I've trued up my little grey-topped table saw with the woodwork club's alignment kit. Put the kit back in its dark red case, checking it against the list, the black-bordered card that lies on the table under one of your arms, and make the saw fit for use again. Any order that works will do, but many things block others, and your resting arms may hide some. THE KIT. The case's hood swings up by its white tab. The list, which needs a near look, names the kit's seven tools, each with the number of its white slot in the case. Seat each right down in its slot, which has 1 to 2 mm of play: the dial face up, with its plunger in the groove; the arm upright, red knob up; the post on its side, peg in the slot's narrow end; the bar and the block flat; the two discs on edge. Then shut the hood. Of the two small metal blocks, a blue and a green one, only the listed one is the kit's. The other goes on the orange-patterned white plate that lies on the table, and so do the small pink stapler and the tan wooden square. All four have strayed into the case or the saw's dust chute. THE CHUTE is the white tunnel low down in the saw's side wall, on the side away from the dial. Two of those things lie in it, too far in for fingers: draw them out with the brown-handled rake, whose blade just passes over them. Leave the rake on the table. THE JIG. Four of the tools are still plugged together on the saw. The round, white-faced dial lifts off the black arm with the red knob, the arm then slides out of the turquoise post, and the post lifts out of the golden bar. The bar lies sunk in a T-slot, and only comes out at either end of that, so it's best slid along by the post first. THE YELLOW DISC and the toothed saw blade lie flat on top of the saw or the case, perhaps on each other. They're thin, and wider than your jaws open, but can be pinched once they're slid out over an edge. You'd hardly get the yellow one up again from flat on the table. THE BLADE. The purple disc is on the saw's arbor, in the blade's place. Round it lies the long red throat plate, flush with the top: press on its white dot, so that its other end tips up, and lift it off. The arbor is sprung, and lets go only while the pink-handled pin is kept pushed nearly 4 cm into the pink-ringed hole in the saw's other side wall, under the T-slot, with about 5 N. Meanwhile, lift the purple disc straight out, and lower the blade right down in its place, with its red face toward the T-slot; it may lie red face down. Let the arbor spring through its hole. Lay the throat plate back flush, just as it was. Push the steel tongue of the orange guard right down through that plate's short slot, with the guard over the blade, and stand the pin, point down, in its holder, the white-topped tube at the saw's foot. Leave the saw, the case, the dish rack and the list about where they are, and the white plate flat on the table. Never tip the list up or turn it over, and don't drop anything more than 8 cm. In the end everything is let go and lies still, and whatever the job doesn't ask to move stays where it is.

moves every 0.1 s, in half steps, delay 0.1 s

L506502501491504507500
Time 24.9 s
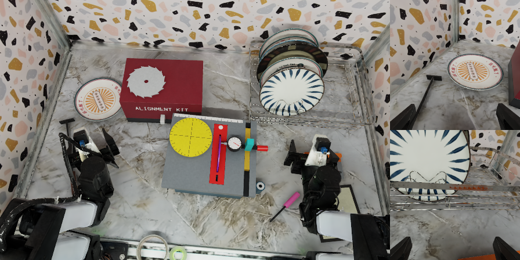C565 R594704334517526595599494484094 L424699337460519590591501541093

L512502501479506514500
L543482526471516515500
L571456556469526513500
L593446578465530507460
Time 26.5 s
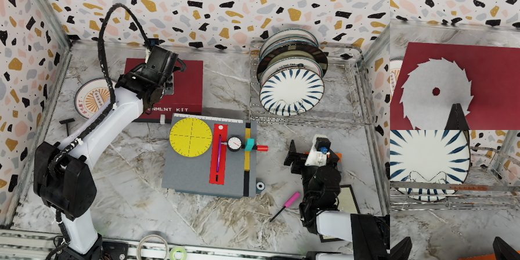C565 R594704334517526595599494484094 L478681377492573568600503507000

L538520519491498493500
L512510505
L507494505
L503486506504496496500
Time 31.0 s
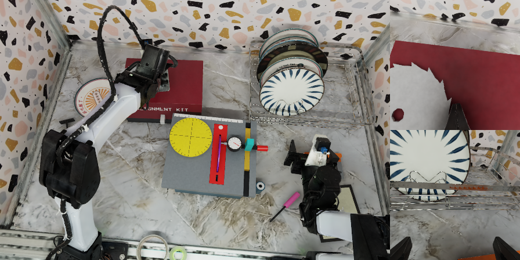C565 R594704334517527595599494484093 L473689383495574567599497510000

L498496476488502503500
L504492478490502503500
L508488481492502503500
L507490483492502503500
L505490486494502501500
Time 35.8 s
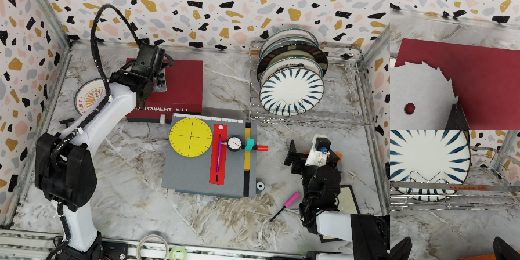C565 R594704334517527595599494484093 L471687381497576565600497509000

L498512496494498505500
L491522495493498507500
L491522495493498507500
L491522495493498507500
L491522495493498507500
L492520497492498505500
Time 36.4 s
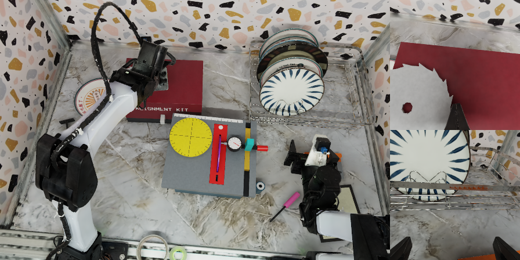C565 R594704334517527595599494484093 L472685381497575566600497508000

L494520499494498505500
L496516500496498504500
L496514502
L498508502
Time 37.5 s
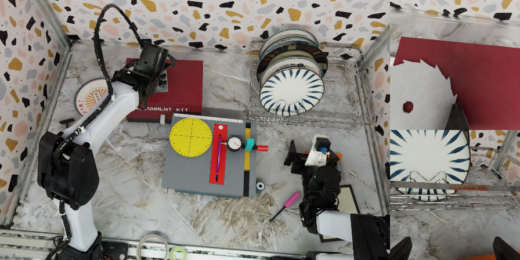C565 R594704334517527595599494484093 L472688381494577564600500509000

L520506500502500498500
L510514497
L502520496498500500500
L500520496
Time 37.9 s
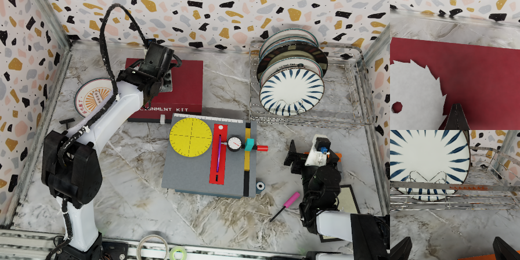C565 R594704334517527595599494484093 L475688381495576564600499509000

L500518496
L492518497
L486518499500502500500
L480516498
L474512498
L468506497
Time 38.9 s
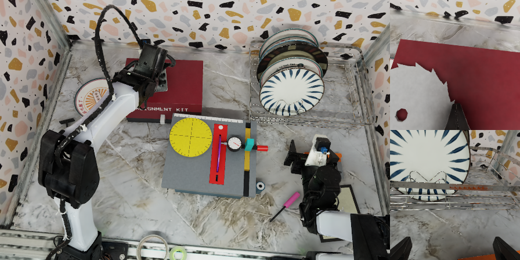C565 R594704334517527595599494484093 L471689383494575566599499510000

L496506480494502501500
L502504480494502501500
L506502479494502501500
L510498483494504501500
L513494485
L513494487
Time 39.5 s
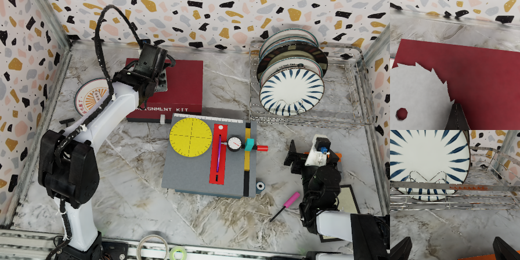C565 R594704334517527595599494484093 L471689382494576565599499510000

L509496491
L503500494
L501502494
L502500496
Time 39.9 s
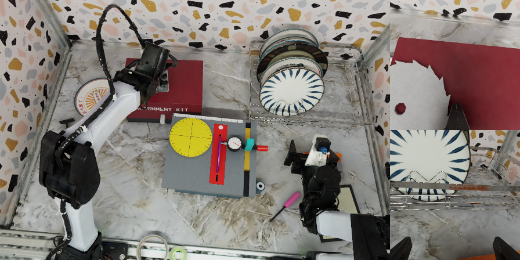C565 R594704334517527595599494484093 L472689381494576564600500509000

L502500496
L502500496
hold
hold
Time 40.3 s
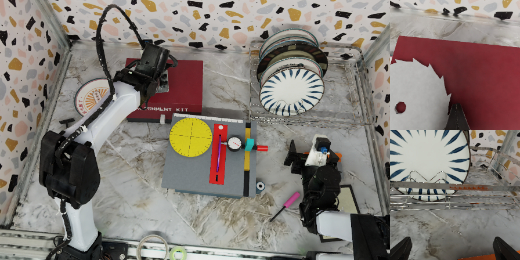C565 R594704334517527595599494484093 L472689381494577564600500509000

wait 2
L512484495498508500500
L521468492496514500500
L513434513510538497500
L503410536524562494500
L458412548542580500500
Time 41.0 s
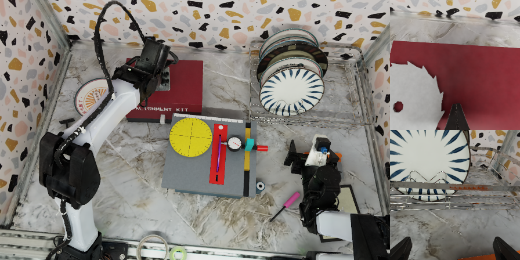C565 R594704334517527595599494484093 L475685381501577563600498500000

L415402560563590504500
L390412548578590517530
L395418542589590526530
L416426524596586537520
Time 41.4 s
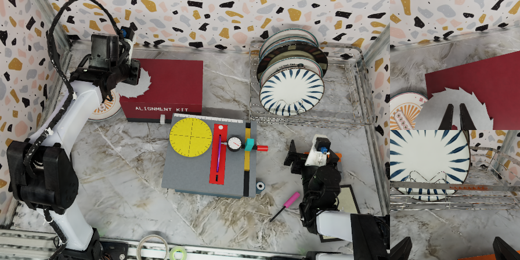C565 R594704334517527595599494484093 L456680388523565572595501468019

L429426513601584545500
L442424497605578551500
L449422487607574554500
L462430475608568556500
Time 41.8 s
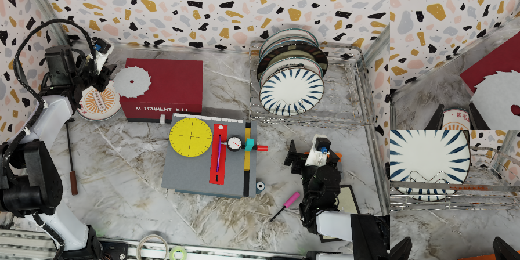C565 R594704334517527595599494484093 L439679390541544580578529444029

L471438467608566560500
L484456457606564563500
L492476453602560563500
L501508450594556560500
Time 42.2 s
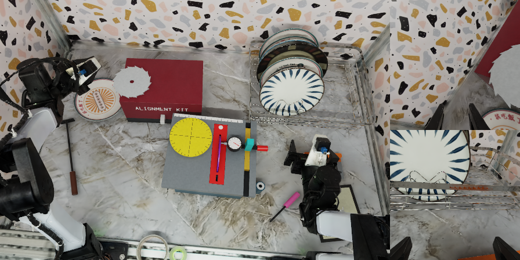C565 R594704334517527595599494484093 L431674386556519581550570449029

L507528445588554558500
L515536446579548551500
L519536448570544546500
L526538451564540538500
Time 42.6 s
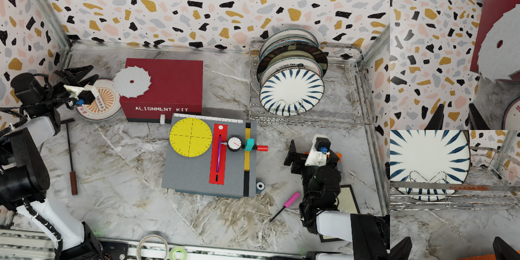C565 R594704334517527595599494484093 L430678380570506571521593471029

L528542453557536535500
L533548463547530528500
L535554469538526523500
L537546483521520514500
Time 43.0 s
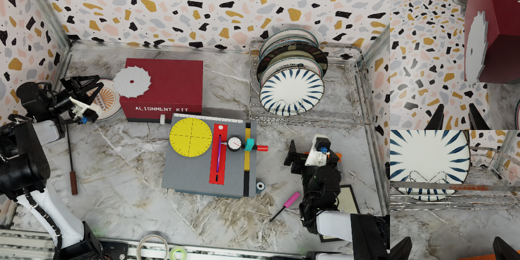C565 R594704334517527595599494484093 L434684376580500560504600494029

L537542491509514505500
L530530493502510502500
L517522492500506502500
L505518493
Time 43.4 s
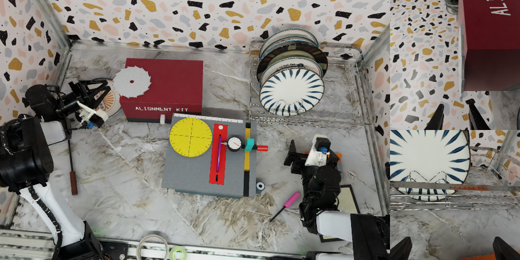C565 R594704334517527595599494484093 L438688375583500555500600500029

L503516492
L501516492
L501516492
L501516492496504498500
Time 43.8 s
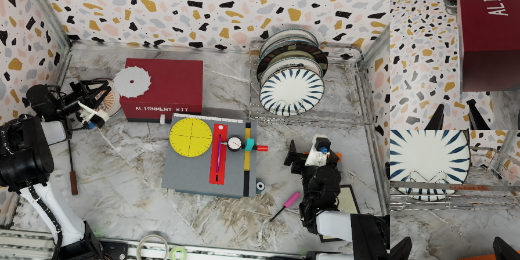C565 R594704334517527595599494484093 L439688375584500555499600502029

L503514494496502498500
L504512496
L502508498
L500504500
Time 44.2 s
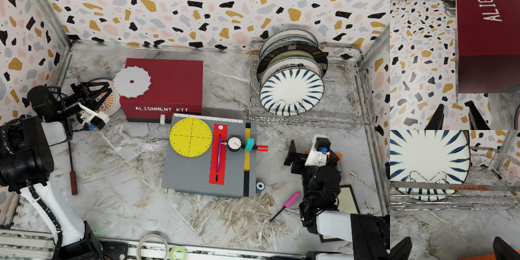C565 R594704334517527595599494484093 L439689374584500554499600500029

hold
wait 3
L507500509
L516500519498496498500
L524498524
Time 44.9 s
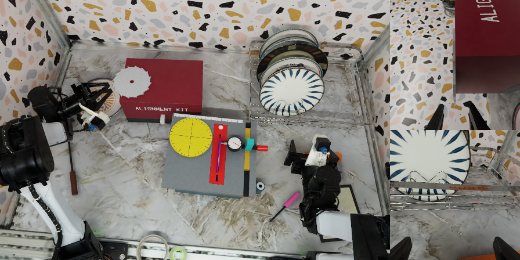C565 R594704334517527595599494484093 L439690374584501554500600499029

L531492529
L529486528504498500500
L522484526
L510482523506498501500
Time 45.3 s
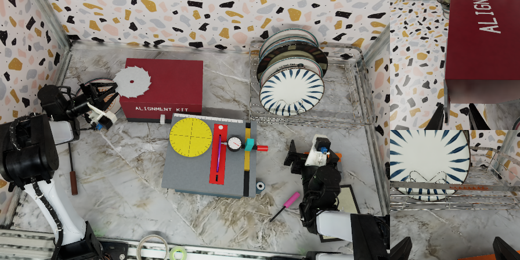C565 R594704334517527595599494484093 L445692376585501552501600497029

L502480520506496501500
L498480518506496501500
L495482516506496501500
L497482516506496501500
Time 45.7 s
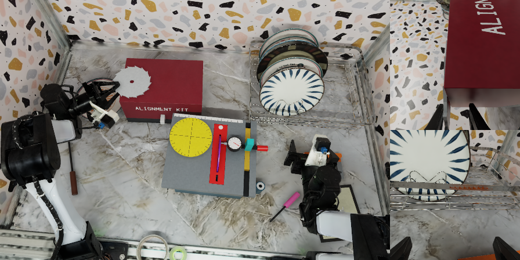C565 R594704334517527595599494484093 L446692376585501552500600497029

L497484516506496501500
L497486512
L499492508
L498496504
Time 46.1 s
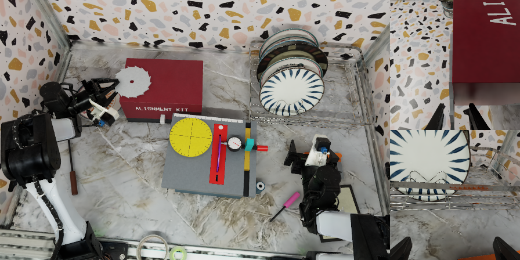C565 R594704334517527595599494484093 L446690378585501553500600499029

hold
hold
hold
L502498500500500500471
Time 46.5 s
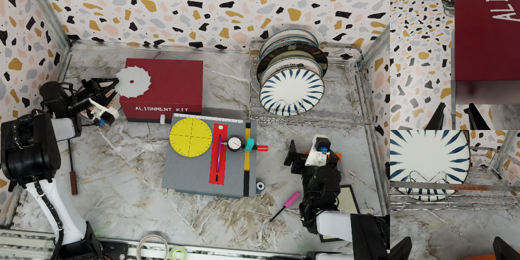C565 R594704334517527595599494484093 L446690378584501554500600499029

L502498500500500500471
L500498500500500500488
L502506496
L500506496
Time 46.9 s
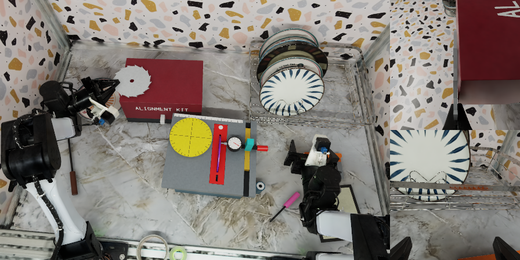C565 R594704334517527595599494484093 L446689379584500554500600501003

L500504496
L500504496
L500504496
L500502496
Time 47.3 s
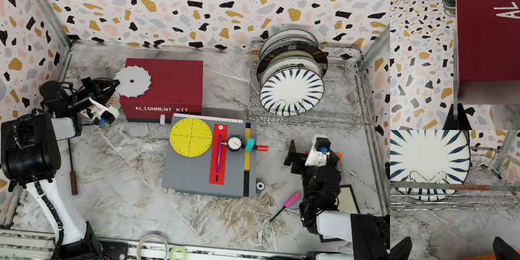C565 R594704334517527595599494484093 L446690379584500554500600500003

L500502496
L500502496
hold
hold
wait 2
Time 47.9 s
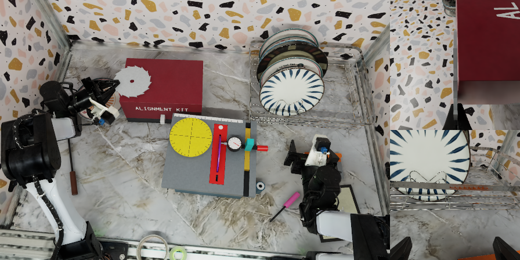C565 R594704334517527595599494484093 L446690379584500554500600499003

hold
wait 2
L500490500494500499498
L500478502488498497498
L501454510483492492498
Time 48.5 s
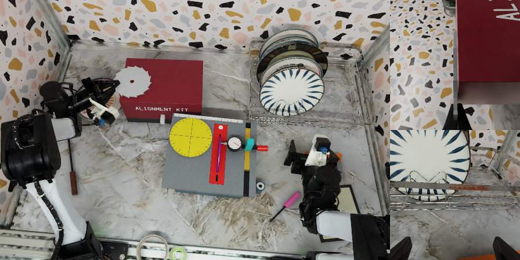C565 R594704334517527595599494484093 L446690379584501554500600499003

L502430518479486488498
L510406525470472485498
L519386530466462481498
L534376523456448478498
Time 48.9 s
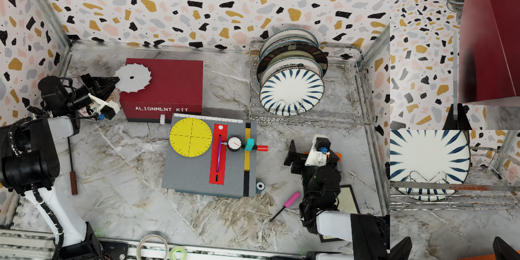C565 R594704334517527595599494484093 L447684379581505559505599486003

L540380516447438475498
L545402492439430473498
L546418472437424474498
L539448446440420477498
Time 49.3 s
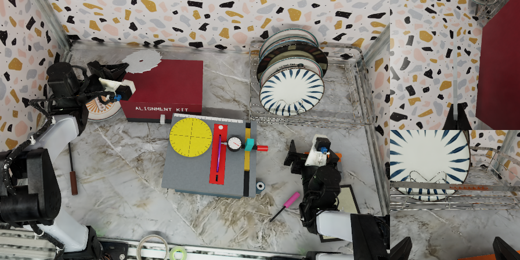C565 R594704334517527595599494484093 L459667378567515573518592465003

L532468429444420483498
L516492414451420488498
L503506405457420494498
L491516396468422503498
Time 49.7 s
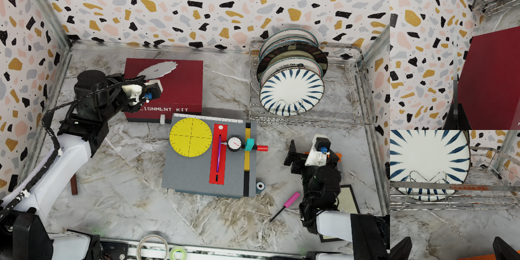C565 R594704334517527595599494484093 L471665363545537581532578447003

L482516393477422508498
L474512390490428517498
L468506392500430520498
L466498397514438525498
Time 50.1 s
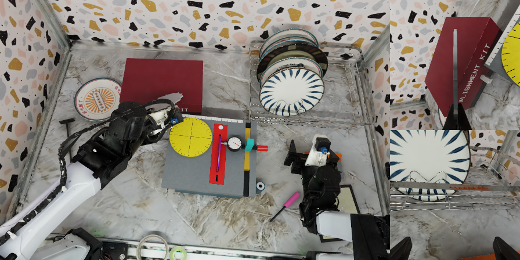C565 R594704334517527595599494484093 L477673341520556581536572441003

L469490400527444528498
L479478404541458528498
L487466407553468529498
L510460407564484524498
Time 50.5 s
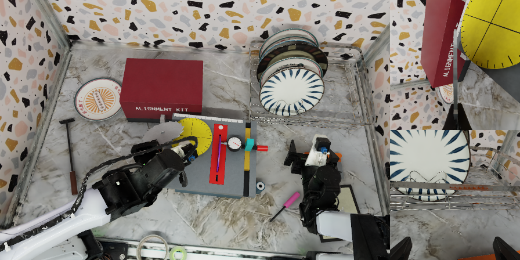C565 R594704334517527595599494484093 L479679321499554584525582448003

L528458407572498520498
L539472416567508512498
L543480424561514504498
L539490438550516495498
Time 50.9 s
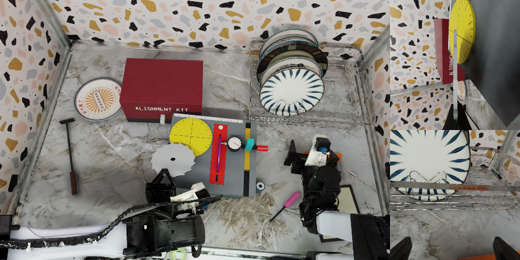C565 R594704334517527595599494484093 L487682302503534594504594466003

L539498444543516492498
L525504466532512495498
L520504480524508496498
L510492495517502492498
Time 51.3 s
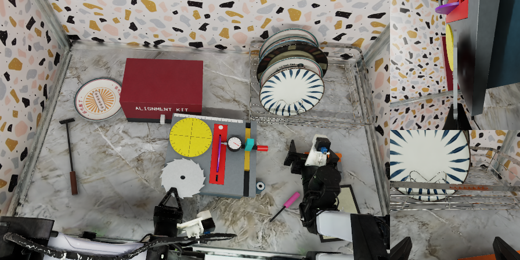C565 R594704334517527595599494484093 L492688293513522597494598479003

L510488499513500491498
L510486499511498493498
L510484499509498493498
L508484499509498493498
